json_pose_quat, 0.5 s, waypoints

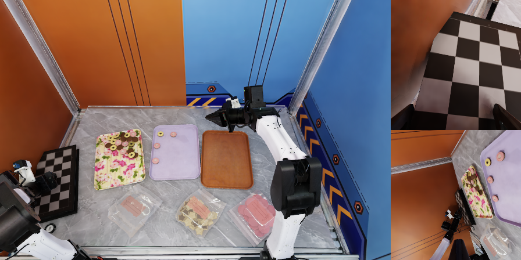R 457 -114 258, 32 87 -38, -23 -32 -92, 0. L 308 556 47, 72 19 -66, 39 -91 16, 88. Camera -128 -62 881, 64 0 -77, 0 -100 -1
{"right": {"position": [0.457, -0.114, 0.258], "rotation": [0.552, -0.809, 0.190, -0.070], "gripper": 0.000}, "left": {"position": [0.308, 0.556, 0.047], "rotation": [0.009, -0.886, -0.217, -0.411], "gripper": 0.088}}

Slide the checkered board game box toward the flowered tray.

{"right": {"position": [0.457, -0.114, 0.259]}, "left": {"position": [0.308, 0.537, 0.045], "rotation": [-0.010, -0.888, -0.219, -0.404]}}
